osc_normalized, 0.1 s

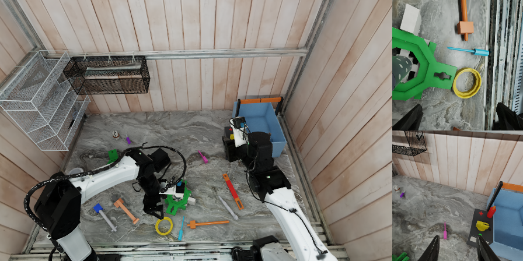R 346 -211 293, 88 32 -34, 34 -94 0, 47. L 180 49 91, -34 -26 -90, -94 2 35, 90. Camera -115 -96 903, 63 1 -78, -2 -100 -3

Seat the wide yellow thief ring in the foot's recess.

[0.000, 0.000, 0.000, 0.000, 0.000, 0.000, -0.01, -0.055, -0.008, -0.028, 0.078, -0.054, 0.087, -0.96]
